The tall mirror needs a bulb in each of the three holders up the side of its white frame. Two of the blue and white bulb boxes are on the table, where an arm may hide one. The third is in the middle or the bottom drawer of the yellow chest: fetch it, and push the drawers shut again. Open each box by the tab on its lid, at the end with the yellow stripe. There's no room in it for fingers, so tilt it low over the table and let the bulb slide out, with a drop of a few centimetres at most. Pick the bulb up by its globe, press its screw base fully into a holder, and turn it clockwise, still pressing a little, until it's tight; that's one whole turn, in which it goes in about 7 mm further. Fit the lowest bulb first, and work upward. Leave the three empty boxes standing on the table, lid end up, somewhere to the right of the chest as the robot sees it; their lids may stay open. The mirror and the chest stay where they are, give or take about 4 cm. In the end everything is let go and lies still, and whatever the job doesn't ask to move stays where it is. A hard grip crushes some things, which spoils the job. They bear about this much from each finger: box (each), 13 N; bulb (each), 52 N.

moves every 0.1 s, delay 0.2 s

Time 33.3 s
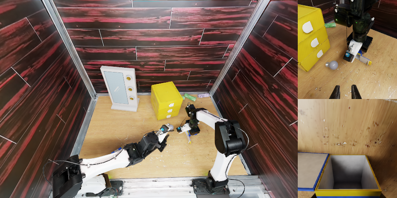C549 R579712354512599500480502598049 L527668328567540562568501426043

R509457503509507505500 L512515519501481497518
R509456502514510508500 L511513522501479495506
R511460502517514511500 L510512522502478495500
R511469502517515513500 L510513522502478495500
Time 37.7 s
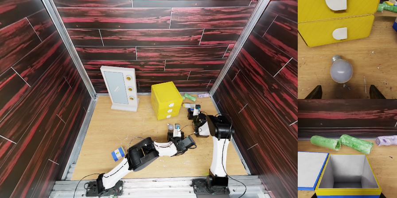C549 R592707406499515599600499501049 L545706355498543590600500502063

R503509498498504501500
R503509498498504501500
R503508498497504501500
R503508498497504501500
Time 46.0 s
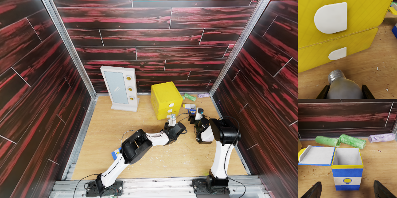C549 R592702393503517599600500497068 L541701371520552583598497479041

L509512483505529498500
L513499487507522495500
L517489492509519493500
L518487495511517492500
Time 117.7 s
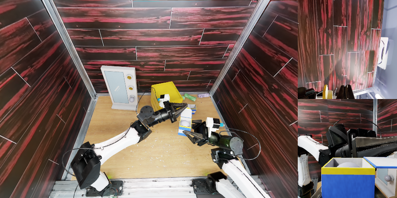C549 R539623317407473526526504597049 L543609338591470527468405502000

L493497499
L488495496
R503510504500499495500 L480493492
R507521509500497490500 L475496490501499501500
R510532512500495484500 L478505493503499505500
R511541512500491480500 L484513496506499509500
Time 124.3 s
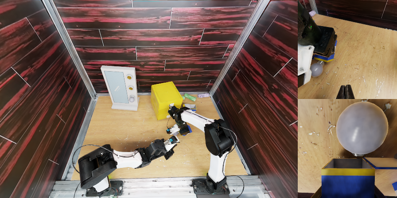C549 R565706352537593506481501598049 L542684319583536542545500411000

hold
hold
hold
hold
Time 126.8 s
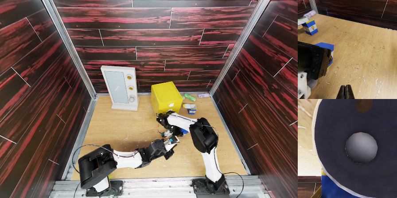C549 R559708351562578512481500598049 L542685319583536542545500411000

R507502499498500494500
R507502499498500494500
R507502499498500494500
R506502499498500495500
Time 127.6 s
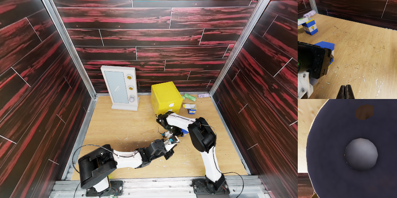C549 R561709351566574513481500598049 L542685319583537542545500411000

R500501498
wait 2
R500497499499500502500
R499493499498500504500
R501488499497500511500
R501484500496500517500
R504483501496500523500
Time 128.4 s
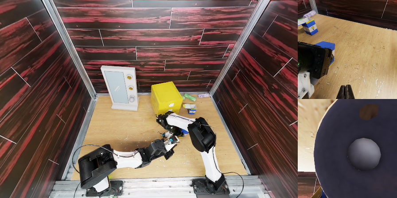C549 R561708351566574511480502598049 L542684319583536542545500411000

R505484503498499527500
R505492506499498527500
R503500509501497527500
R503504512502497525500
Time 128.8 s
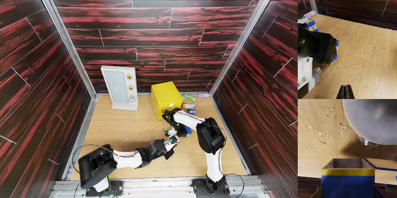C549 R567705349548588501484507598049 L542684319583536542545500411000

R504504513503497524500
R505501516504497523500
R506499517505497522500
R506503517506496518500
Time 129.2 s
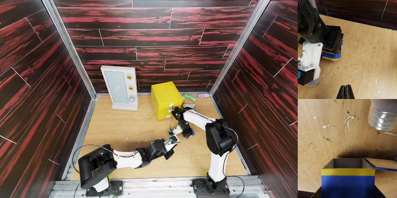C549 R572708349530595496484509598049 L542684319583536542545500411000

R506506515506496515500
R502505513506497510500
R504506513506498507500
R506506514506498505500
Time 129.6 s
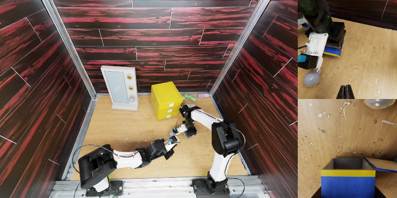C549 R574709350519598495482508598049 L542684319583536542545500411000

R507507514507499505500
R506506514507499504500
R506506514507499503500
R507505514507500503500
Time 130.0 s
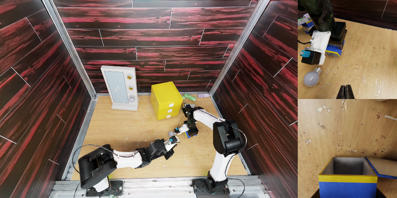C549 R576711350515599495480508598050 L542684319583536542545500411000

R509505515507500502500
R510505515507500502500
R510505514507500501500
R507504512506500501500
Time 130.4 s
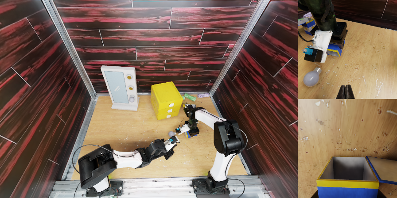C549 R578712351513599495480507598050 L542684319583536542545500411000

R504503510506500500500
R502502510506500500500
R502502509505500500500
R502501509505500500500
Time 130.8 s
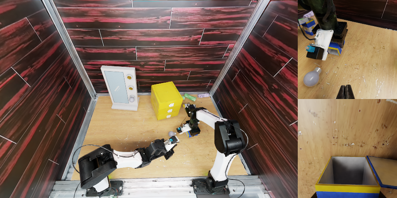C549 R579712352513599496480506598049 L542684319583536542545500411000

R501501509505500500500
R501501509505500500500
R501500509505500500500
R501499507504500500500
R500498505503500500500
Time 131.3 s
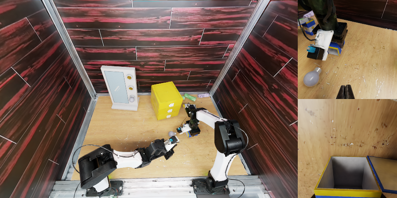C549 R579713353513599498480504598049 L542684319583536542545500411000

R500497502
R500497500
R500497498
R500497498
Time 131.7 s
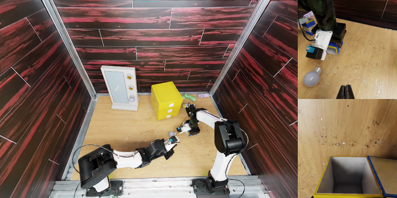C549 R580713355513599501480502598049 L542684319583536542545500411000

R500497498
R500497498
R500497498
R500497498
R500497499
R500498500
R499498501
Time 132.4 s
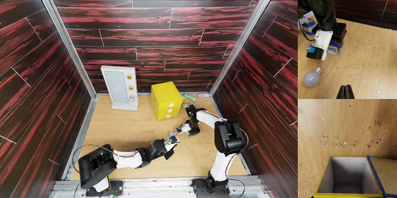C549 R580713354513599500480502598049 L542684319583536542545500411000

R499498501
hold
R499499502
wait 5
R501491502 L497506507500502499540
R503483502 L494512515500504499540
R505474502501501502500 L490520524501507498540
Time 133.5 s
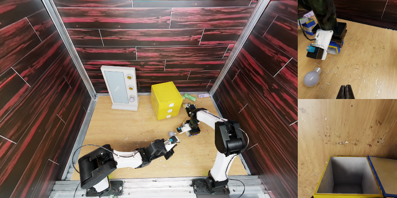C549 R580713354513599500480502598049 L542685319583536542545500411013

R507468500502503503500 L487525528502509498537
R507475498501503503500 L492519516502510497530
R505482496504506507500 L490517512503512497513
R503488496506510511500 L488516512503513496500
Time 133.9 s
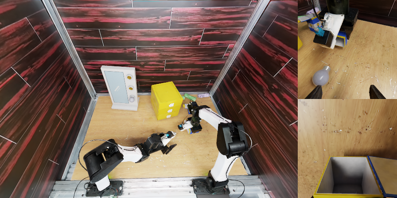C549 R582703356512599505483497598049 L537692332584536540544498410075

R501493496505509511500 L490514508503512497500
R502496498508512513500 L485518512503511497500
R502499502510513516500 L486516512503512496500
R506500503512516518500 L487517514504513496500
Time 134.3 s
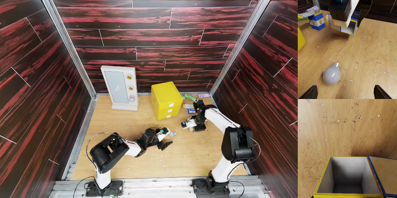C549 R584699355504599511492490599049 L533697338587534535538497407076

R507497509514517520500 L488517518504512496500
R506497514516517521500 L501511513505513495500
R506499516516517521500 L510509509505513495500
R508500519516516521500 L517509502504511496500
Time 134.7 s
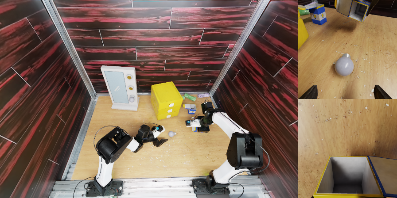C549 R589697355493598521510480597049 L528704346590532530533497406076

R509499523517516522500 L519509499503508497500
R510498527518516522500 L513506496503506498500
R511496530519516522500 L508503495502505499500
R512494534519515522500 L505501492502504499500
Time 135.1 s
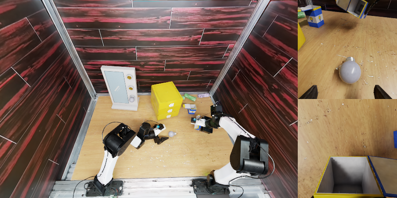C549 R595698359481591537534471589049 L533707349592529526527498404076

R513493538519515522500 L504501492502504499500
R514494542519515523500 L503502492501504500500
R514499543518515523500 L503502492501504500500
R515501545517515523500 L502503493501503500500
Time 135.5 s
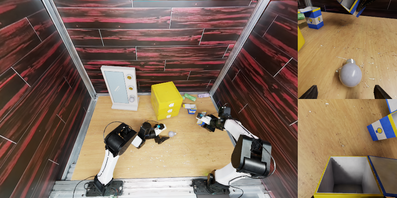C549 R601696367475581554552464578049 L533706349593528525527499404076

R516498548517514523500 L501503495
R510496538514510517500 L500503497
R511492540515510517500 L499502498
R513486545517511516500 L499501499
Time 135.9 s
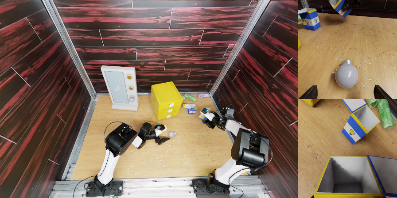C549 R607698378472569567571469563049 L534707348593528523524500403076

R513486541516509514500 L499501499
R516487544516510514500 L499502499
R516486547517511515500 L499502499
R514487542516510513500 L499502499
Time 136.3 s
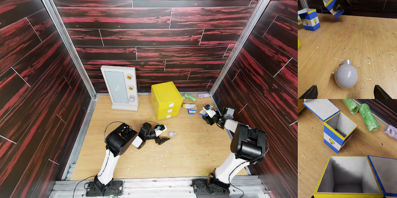C549 R610698386472560575580472553049 L534707348593528523524500403076

R515488543517511514500 L499501499
R515487545518512516500
R513486539516510512500
R513488539517512513500
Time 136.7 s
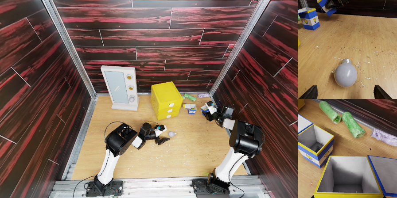C549 R615698398475549584589478539049 L534707347593528523524500403076

R514488539518514514500
R516492542520517515500
R513496540520518516500
R508499531521518516500
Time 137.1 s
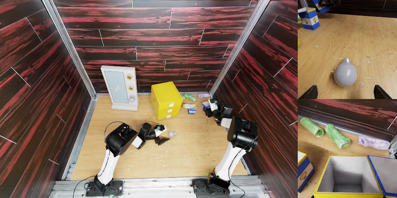C549 R620699409483536592597488522049 L534707347593528523524500403076

R507497524522518515500
R505499516519513511500
R504501510515509506500
R503496506512505503500
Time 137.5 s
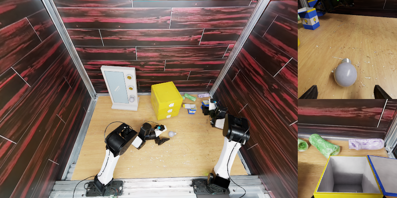C549 R621704414493526596600499508049 L534707347593528523524500403076

R502498505510503501500
R499500504509501500500
R499505504508501499500
R498506503507501499500
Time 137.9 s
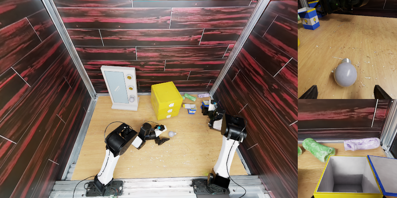C549 R623705415496522598600501504049 L534707347593528523524500403076

R498503502507500499500
R498506500506500500500
R498508498505500500500
R498510496504500500500
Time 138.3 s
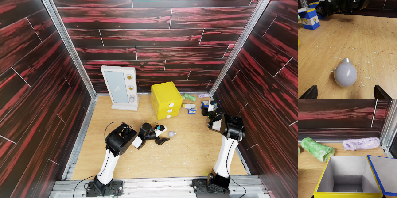C549 R623707415497519598600500503049 L534707347593528523524500403076

R497510496504500501500
R497510496503500501500
R497510496
R497510496
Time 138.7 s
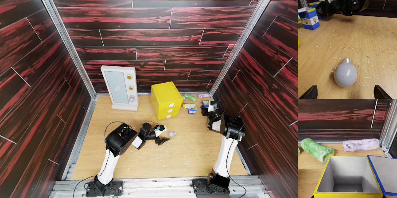C549 R623707415497517598600500503049 L534707347593528523524500403076

R497510496
R498510496
R497509496
R497509497
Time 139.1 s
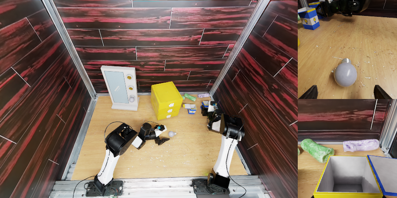C549 R623707415497515599600499503049 L534707347593528523524500403076

R498509497
R498508498
R498508498497500501500
R498508499497500501500
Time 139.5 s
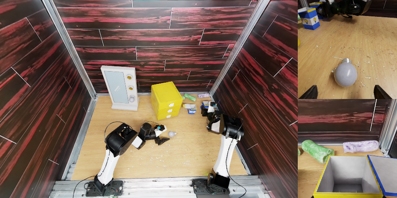C549 R623707415497513599600499503049 L534707347593528523524500403076

R499508499497500501500
R498507499497500501500
R498507499
R498507499
R498507499
R499506500
R499505500
R499504500
R499504500
R499503500
R499503500
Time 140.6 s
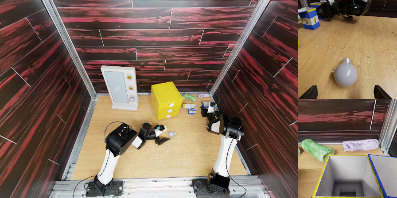C549 R623708415497513599600500503049 L534707347593528523524500403076

R499503500
R499502500
R499502500
hold
hold
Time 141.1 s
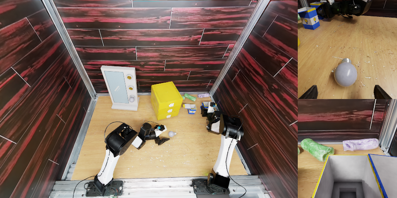C549 R623708415498514599600500502049 L534707347593528523524500403076

R500501500500500500520
R500501500500500501520
R501493501503500499511
R505486502505500499500
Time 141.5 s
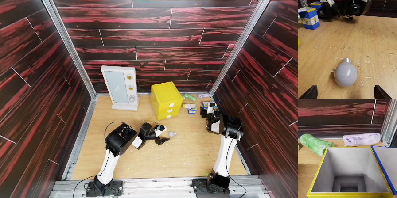C549 R621713414497520598600502503068 L534707347593528523524499403076

R505483497505500499500 L504502501
R505480494505500499500 L508505502500501500500
R504477487505500499500 L514509503
R503473482505500499500 L519512505500502500500
R505470480505500499500 L521518507
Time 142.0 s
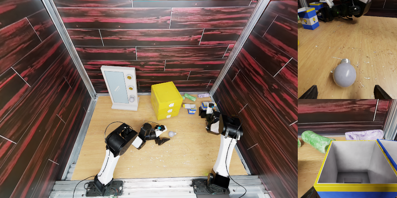C549 R620713412496519598600502504068 L535707347594528522523500403076

R507467483506500498500 L518522506
R508465488507501498500 L514521505497500502500
R508464494509500497500 L509517504
R507462497510500496500 L508515504
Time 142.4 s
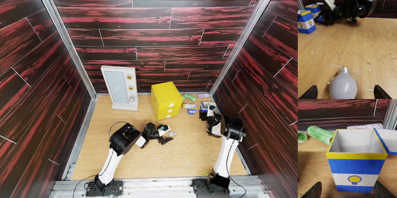C549 R620713405496524597600504503068 L541709348594527521521501402076

R507460498510500496500 L507516504
R508459496510500496500 L509518504
R508457496511500495500 L509518504
R508455497511500495500 L509518504
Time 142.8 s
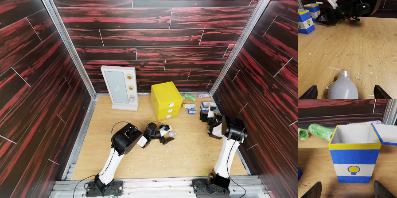C549 R620713403495525597600505503068 L543709349594527521521501402076

R508454499512500495500 L507516504
R507454503513500494500 L505515503
R507456505513500494500 L503515503
R507458505512500494500 L502514502
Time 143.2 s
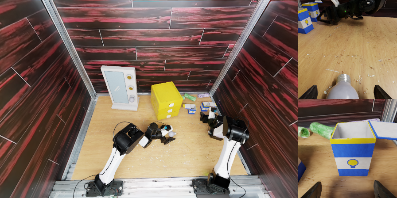C549 R620712400495526597600506503068 L545710349594527521521501402076

R507458505512500494500 L502514502
R507458505512500494500 L502514502
R507461505512500495500 L502514502
R505472504509500496500 L501512501
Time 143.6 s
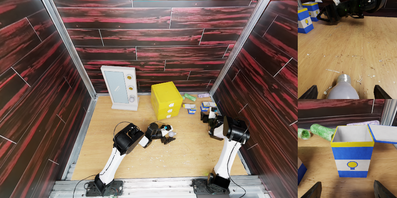C549 R621709401496523597600505503068 L545711349594527521521501402076

R502485503506500497500 L500506500
R500494502503500498500
R500497502
hold
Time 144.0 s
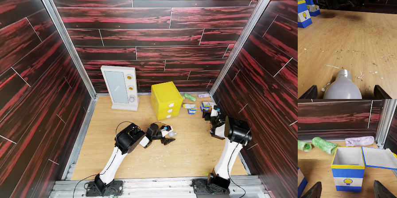C549 R622702402497515599600501503068 L545714350593529520522499402076

hold
hold
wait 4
R500502500
R501503500
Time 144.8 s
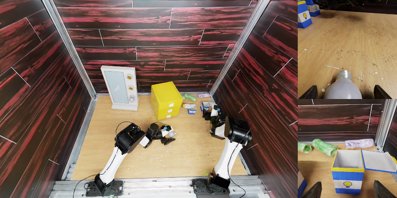C549 R622701402497515599600500503068 L545714350593529521522499402076

R501503499
R500503499 L500500500501500499460
R500503500 L500500500501500499460
R500503500 L500500500501500499477
R500503499 L500500500500500500494
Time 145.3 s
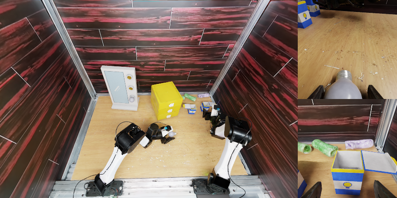C549 R622701402497514599600500503068 L546714350594529521522499402042

R500503499 L500501500500500500494
R500503499 L500501500500500500494
R500498495 L500493500500500500504
R500493490 L500484500
R491488483497498500500 L493471502500495502500
R483482477496497500500 L486458505501490503500
